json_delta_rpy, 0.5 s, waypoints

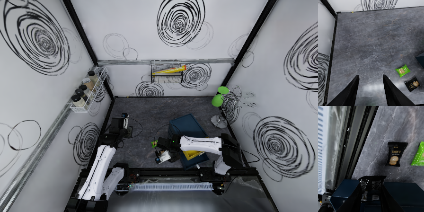R 98 -11 83, -1 3 -100, 91 42 0, 36. L 243 286 209, 64 -4 -77, -8 -100 -1, 53. Camera -129 73 893, 65 -1 -76, -1 -100 0

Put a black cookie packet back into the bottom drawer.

{"right": {"position": {"x": -3.7, "y": -11.1, "z": 17.3}, "rotation": {"roll": -0.9, "pitch": 0.4, "yaw": -0.4}, "grip": 0.36}, "left": {"position": {"x": 0.2, "y": 0.0, "z": 0.1}, "rotation": {"roll": 0.0, "pitch": -0.1, "yaw": 0.0}, "grip": 0.59}}
